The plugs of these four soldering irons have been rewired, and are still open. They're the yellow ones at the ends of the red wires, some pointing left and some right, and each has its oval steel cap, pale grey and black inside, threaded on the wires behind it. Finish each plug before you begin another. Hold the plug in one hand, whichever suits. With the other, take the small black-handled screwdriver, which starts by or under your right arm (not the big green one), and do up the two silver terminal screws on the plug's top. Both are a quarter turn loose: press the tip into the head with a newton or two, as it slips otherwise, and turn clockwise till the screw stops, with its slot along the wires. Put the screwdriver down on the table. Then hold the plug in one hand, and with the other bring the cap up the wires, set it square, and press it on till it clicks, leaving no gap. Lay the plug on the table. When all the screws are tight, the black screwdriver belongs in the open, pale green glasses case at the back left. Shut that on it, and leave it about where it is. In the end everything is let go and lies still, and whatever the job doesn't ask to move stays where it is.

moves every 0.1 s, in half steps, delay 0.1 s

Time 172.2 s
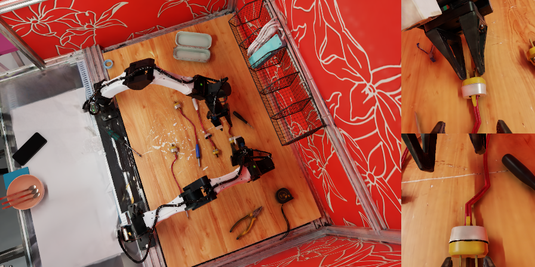C575 R545847335467549581593501537026 L536831348549555432414541470043

R500492500 L558528620466450559500
R506478487 L540582596462452568500
R510464473 L525608564462458568500
R509440468500500500506 L506598523470470557500
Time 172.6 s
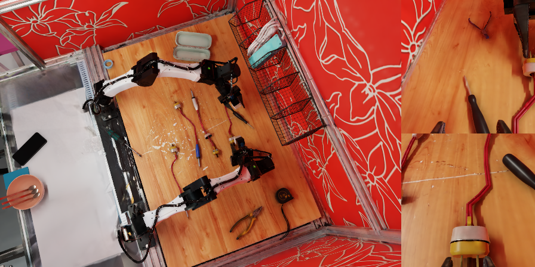C575 R545846335467549581593502537026 L550831370557556440421518442043

R506424461500500500506 L498574496478482541500
R455432437500500500510 L494542487486490524500
R406436417498500499507 L496522488491494513500
R383464416501498496508 L498518489494498508500
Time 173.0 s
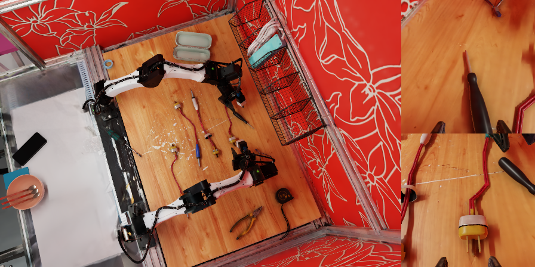C575 R542841327466549580593507536036 L550838370554559439424503435043

R408482437506498480505 L498518492496498507500
R455514473508498477500 L497518493496500507500
R482536495505498482500 L497516493497500505500
R510524507505498482500 L497516493
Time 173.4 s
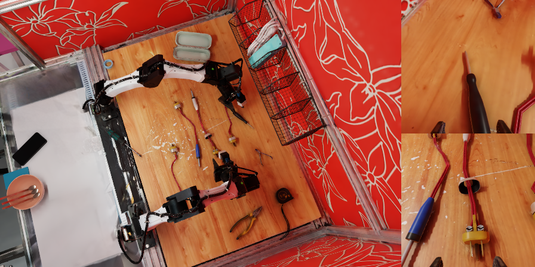C575 R526840316466549580593507535042 L550838370553559439425501434043

R513508506504498486500 L497514493
R507504504503498492500 L499512494
R501502503 L499506497
hold
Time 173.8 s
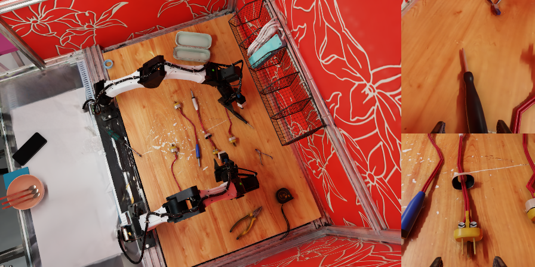C575 R527841317469550581594502535042 L550840369552560439425498434043

L500494500
L502492501
R497502501 L502494501
R497502501 L502494501
